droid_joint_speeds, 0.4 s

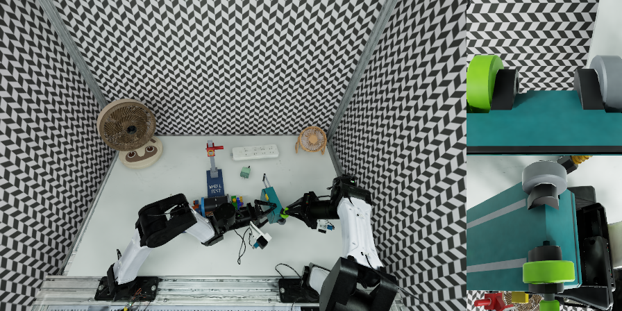R joints -21 67 52 -74 -51 92, 210 -242 185, 28 72 -64, -92 38 3, 10. L joints -60 130 55 74 14 91, 237 -192 120, 28 -96 -1, -1 1 -100, 81. Camera -114 -60 871, 64 1 -77, 1 -100 -1

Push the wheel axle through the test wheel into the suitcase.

[0.00, 0.02, -0.03, 0.01, 0.02, 0.00, 1.00, 0.00, -0.02, 0.01, 0.04, 0.00, -0.01, 0.26]
